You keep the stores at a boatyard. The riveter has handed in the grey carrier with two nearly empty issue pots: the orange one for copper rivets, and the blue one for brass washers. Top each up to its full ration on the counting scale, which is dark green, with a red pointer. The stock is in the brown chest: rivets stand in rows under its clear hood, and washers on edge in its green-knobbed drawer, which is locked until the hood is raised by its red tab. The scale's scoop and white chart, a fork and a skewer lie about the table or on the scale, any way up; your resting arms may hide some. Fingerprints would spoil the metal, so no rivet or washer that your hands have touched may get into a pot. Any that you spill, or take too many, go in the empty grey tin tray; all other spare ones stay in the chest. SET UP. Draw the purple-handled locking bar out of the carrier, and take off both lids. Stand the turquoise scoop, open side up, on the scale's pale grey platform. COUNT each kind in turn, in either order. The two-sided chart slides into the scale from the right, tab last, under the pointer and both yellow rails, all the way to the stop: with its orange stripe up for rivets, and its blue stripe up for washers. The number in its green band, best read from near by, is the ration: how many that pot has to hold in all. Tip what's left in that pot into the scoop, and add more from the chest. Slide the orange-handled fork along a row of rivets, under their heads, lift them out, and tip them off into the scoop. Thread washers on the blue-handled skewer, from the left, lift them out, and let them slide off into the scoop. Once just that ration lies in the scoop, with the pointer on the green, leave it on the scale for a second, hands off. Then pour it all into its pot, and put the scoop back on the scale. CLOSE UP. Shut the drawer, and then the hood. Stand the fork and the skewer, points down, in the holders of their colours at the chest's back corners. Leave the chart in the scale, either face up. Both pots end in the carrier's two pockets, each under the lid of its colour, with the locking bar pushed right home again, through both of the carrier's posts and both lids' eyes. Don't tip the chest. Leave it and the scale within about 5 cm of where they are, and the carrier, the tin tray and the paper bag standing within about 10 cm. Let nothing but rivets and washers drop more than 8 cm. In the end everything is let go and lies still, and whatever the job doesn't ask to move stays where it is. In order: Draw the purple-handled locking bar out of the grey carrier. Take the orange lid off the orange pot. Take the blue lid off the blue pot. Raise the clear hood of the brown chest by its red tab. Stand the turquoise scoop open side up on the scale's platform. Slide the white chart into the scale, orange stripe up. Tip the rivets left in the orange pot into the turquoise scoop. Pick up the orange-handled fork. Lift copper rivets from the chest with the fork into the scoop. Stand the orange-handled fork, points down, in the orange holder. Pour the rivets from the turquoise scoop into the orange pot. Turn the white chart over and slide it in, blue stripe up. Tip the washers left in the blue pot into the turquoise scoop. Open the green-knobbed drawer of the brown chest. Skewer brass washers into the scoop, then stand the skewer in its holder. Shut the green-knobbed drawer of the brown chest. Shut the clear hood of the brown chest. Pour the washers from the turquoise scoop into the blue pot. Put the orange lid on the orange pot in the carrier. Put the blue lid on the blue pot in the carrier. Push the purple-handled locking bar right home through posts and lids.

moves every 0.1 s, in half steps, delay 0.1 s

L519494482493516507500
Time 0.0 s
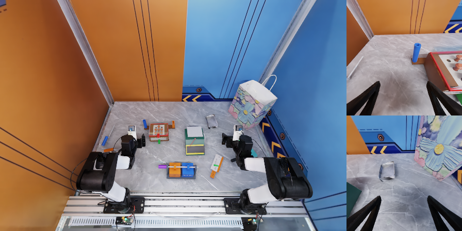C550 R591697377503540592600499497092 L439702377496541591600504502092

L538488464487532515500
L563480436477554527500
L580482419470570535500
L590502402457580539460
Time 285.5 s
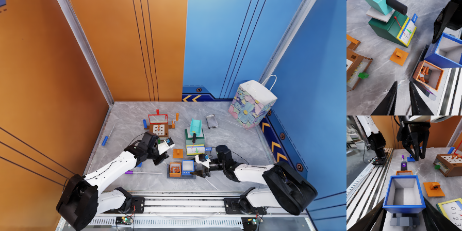C550 R522697323406533503503501600062 L490694337557577529545500411023

hold
hold
R502514502
R502530502
R504542501500498498490
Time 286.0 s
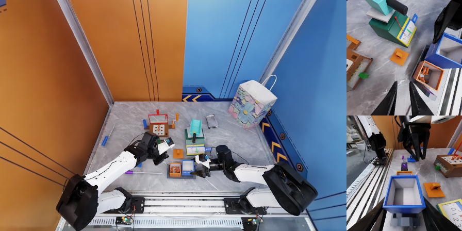C550 R522697323406533503503500600062 L490694337557577529545500411023

R505548503
R501526506
R501510504507498503490
R499498504507500503490
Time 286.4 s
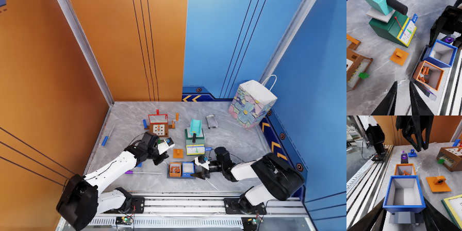C550 R523704323406535501503503600062 L490694337557577529545500411023

hold
hold
R502504500
R502504500
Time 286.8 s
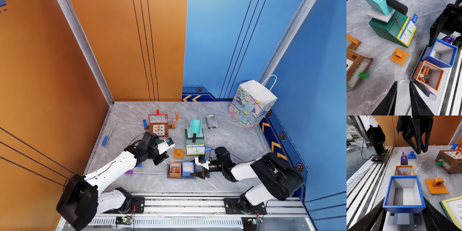C550 R522703323406533502502500600062 L490694338557577529545500411023

R502506500
R500504500
R500504500
hold
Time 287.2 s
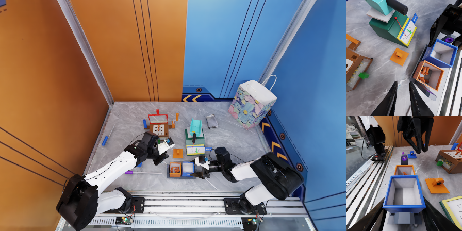C550 R522703323406533502502500600062 L490694338557577529545500411023

hold
R500512502
R500522502
R500528502
R501526504
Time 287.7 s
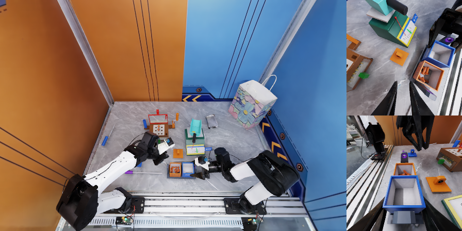C550 R523706323406534502502502600062 L490694338557577529545500411023

R500514502
R500504502
hold
R500504502
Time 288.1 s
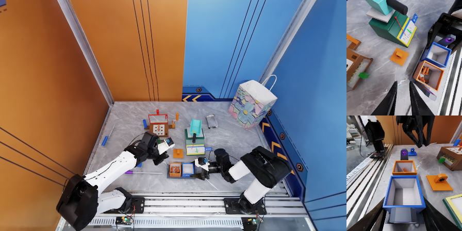C550 R523708323406533502502500600062 L490694338557577529545500411023

R500504502
R500504502
R500504502
R500504502
L494498509502490502500
L487496517502478502500
R500504502500500498522 L482494524502470502500
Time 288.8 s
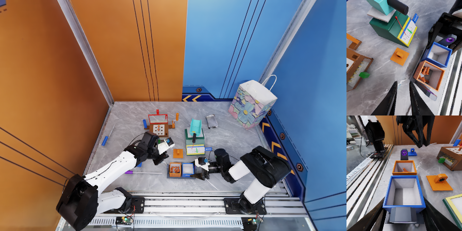C550 R523708323406533502502500600062 L490693338556577530547501412023

R500504502500500498522 L481494528502466502500
R513500502500500498519 L479502537502458502507
R525492501 L478508543504450499507
R535486499 L479512549506446499512
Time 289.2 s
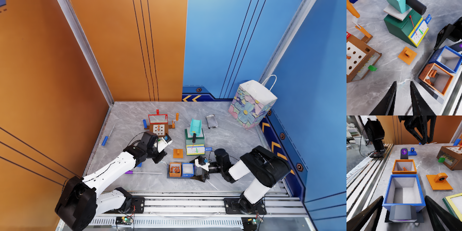C550 R524709324406534503503500600082 L487693342549577540561503421028

R537480492 L477520549507444496508
R535484483496494501500 L477534546505442497500
R534492479494494499500 L476544542505442497500
R533492479494494499500 L477544539505440495500
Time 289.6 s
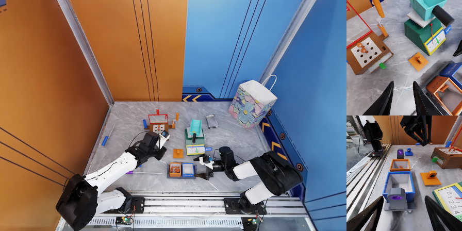C550 R529706326406534506505497600082 L485693349539575554578504438037

R532492477492492502500 L476540542507440494500
R522492477492492502500 L466552554513424491500
R510492478493492504500 L456566564518408488500
R498490482495492503500 L451570561520410488500
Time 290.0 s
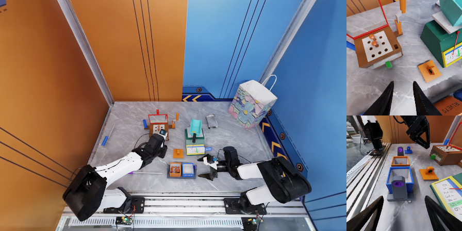C550 R534706325407535506506499600082 L483699355522572565593504464037

R498488488497494505500 L448560555522418487500
R496488491497494505500 L459528539522444487500
R496486493499494504500 L472510524519464492500
R497488495 L481504508511480496500
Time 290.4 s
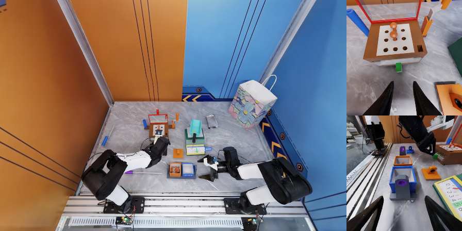C550 R534706323406535504504500600082 L479708363502567574600501496037

R498490498 L484510501506488499500
R498496500 L485516495500492502500
R500500500 L484520493499494504500
L486520493499496504500
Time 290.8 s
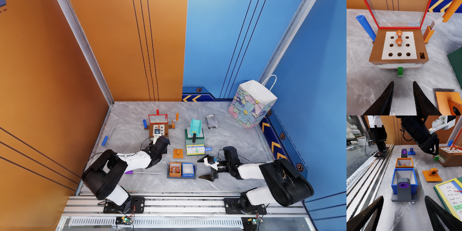C550 R534704323406534502502500600082 L478706364500564577600498502037

L491516494
L495506497
hold
hold
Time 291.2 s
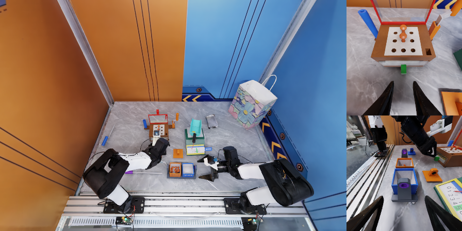C550 R534704323406534502502500600082 L476709363497564576600500504037

hold
hold
L498510513498500502500
L495522527
L496532540
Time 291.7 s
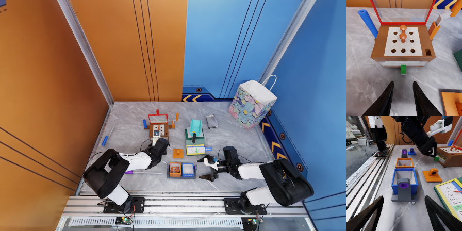C550 R534704323406534502502500600082 L476711364497565576600501504037

L500528551
L509516555505502495500
L517508556507504493500
L518498541507506493500
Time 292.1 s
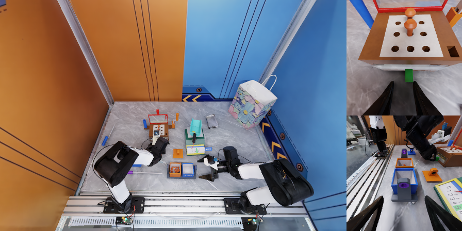C550 R534704323406534502502500600082 L474717368493566575600503507037

L516492529505506495500
L514488520503506495500
L513488516504506497500
L511492514502506498500
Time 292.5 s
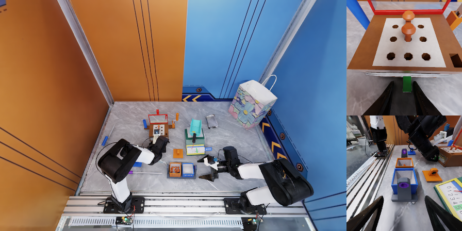C550 R534704323406534502502501600082 L475718371494565576600502506037

L511492514502506498500
L508494511
L506498507
L502500502500502500462
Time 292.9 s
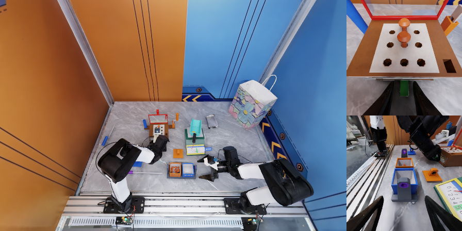C550 R534704323406534502502501600082 L476716373496564577600501504037

L500502500500500500462
L500500500500500500484
L500500500500500500487
L500500500500500500487
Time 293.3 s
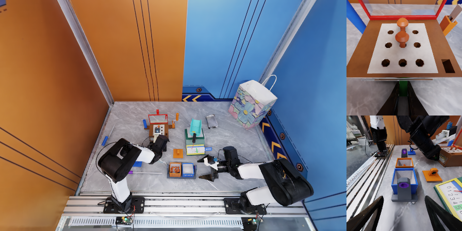C550 R534704323406534502502500600082 L476717373497564576600501504014

L500500500500500500487
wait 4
L503500483
L505500464
L506500448
L503502432
L502500428
L502500428
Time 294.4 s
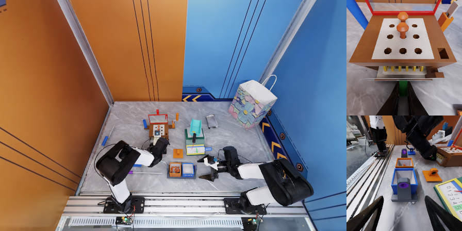C550 R534704323406534502502500600082 L476717368497564577600500504014

L503500432
L501500434
L501500453
L500500467
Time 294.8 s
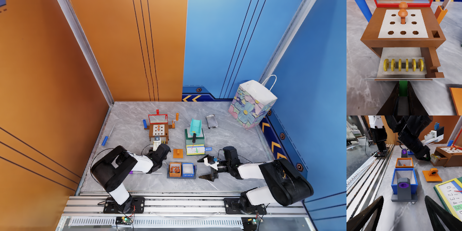C550 R534704323406534502502500600082 L477717359497564577600500504014

L500500480
L498500482
L498500482
L498500482
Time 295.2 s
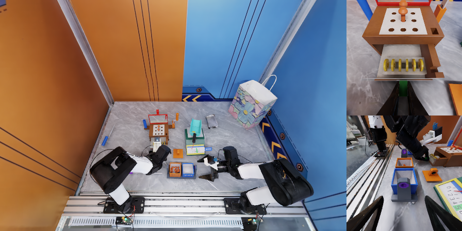C550 R534704323406534502502500600082 L477717358496564577600500504014

L499500486498500500523
L498500492498500500523
L497500496498500500519
L492502500
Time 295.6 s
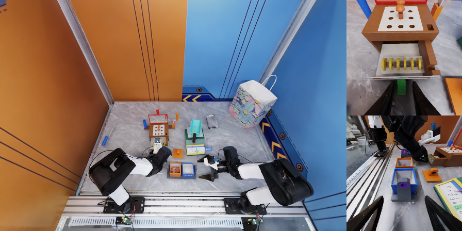C550 R534704323406534502502500600082 L478716356497564577600500503035

L492502502
L494502501
L496502501
hold
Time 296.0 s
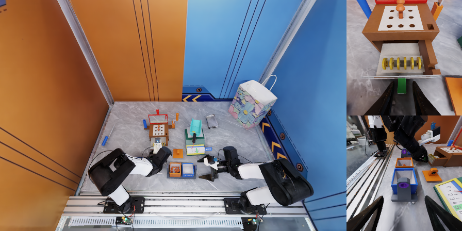C550 R534704323406534502502500600082 L477716356497565576600501503035

hold
hold
hold
hold
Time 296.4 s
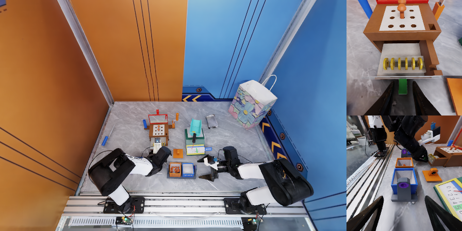C550 R534704323406534502502500600082 L477717356497565576600501504035

hold
L499480486
L501460473
L496450468
L490454469499500504500
L464468485495496515500
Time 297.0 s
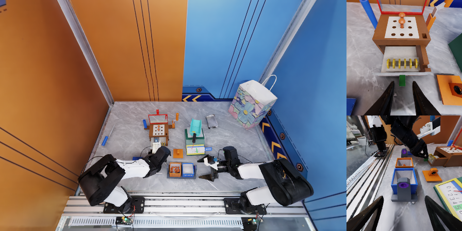C550 R534704323406534502502500600082 L477709353500563577600497503035

L444472497495496524500
L411464516491498535500
L386452531490500543500
L367460537486506550500
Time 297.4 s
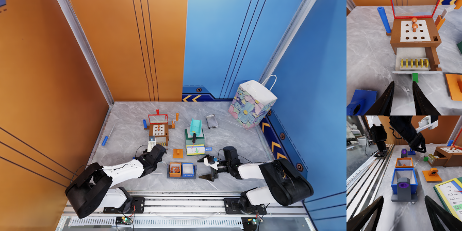C550 R534704323406534502502500600082 L467705353491566575600506507035

L364476534479512555500
L361498528473516557500
L363506528472518553500
L364506532475518548500
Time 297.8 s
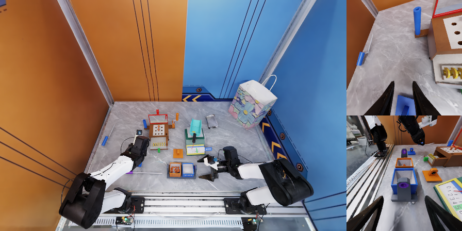C550 R534704323406534502502500600082 L441702357471568567595530510035

L365506537478518543500
L365500548484518542500
L365492560492518540500
L372486573500518541500
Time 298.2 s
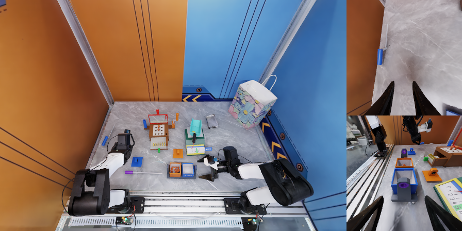C550 R534704323406534502502500600082 L412708358455571554586551504035

L377484580506518542500
L403482575511518536500
L424476568513516532500
L457468560515516524500
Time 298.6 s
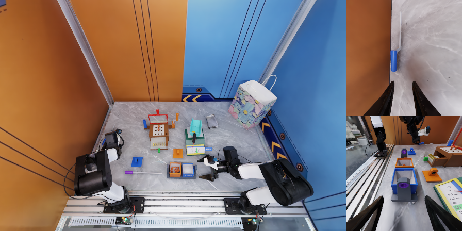C550 R534704323406534502502500600082 L396711362447567552579562500035

L478464551516512517500
L492468542513510512500
L497476533510508508500
L498482529507506505500
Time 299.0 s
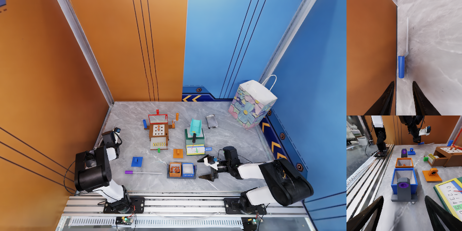C550 R534704323406534502502500600082 L392709365445562556574567499035

L498484529507504505500
L498486523507504503500
L501492514
L501496506
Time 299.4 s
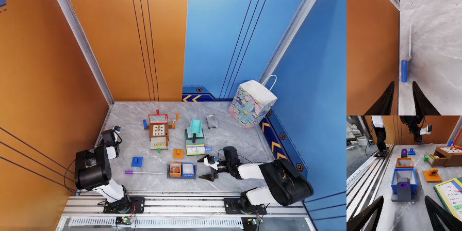C550 R534704323406534502502500600082 L391707368445559559573569499035

hold
hold
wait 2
L490516512
L481528526500502500500
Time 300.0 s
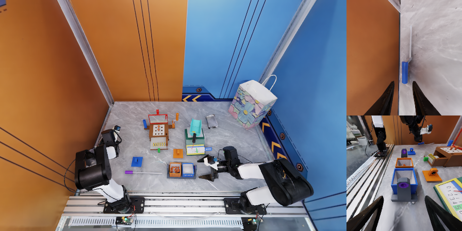C550 R534704323406534502502500600082 L391707369445559560573569499035

L471538540
L462536544504502501500
L461524540506502501500
L467516537507502503500
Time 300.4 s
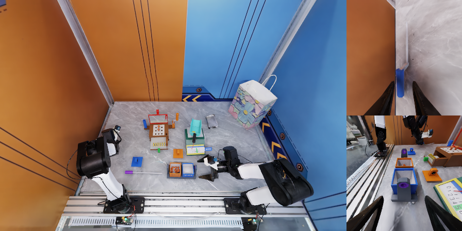C550 R534704323406534502502500600082 L388715375447560559573568497035

L480504522506502501500
L488500513
L494498501
L494498499
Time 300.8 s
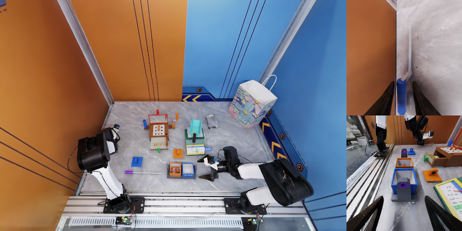C550 R534704323406534502502500600082 L385716379447559561573568498035

L495500497
L495502497
L495502497
L497502496
